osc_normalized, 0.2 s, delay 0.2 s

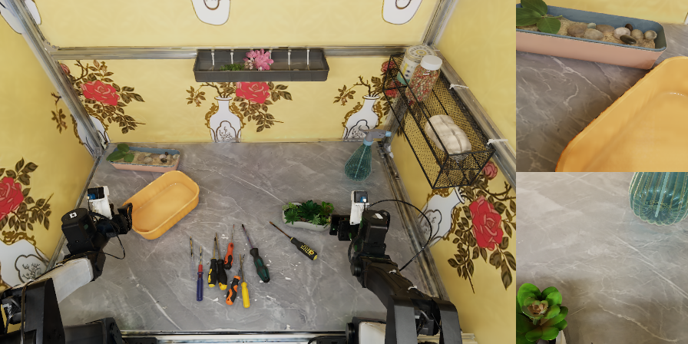R 342 -333 110, 89 -3 -45, -2 -100 2, 92. L 364 354 129, 92 -5 -38, -1 -99 11, 57. Camera -130 -63 889, 63 0 -77, -1 -100 -1

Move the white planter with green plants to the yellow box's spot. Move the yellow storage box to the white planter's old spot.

[0.019, 0.030, 0.037, -0.015, 0.022, 0.212, -1.00, 0.084, 0.020, 0.012, 0.049, 0.138, -0.174, 0.02]
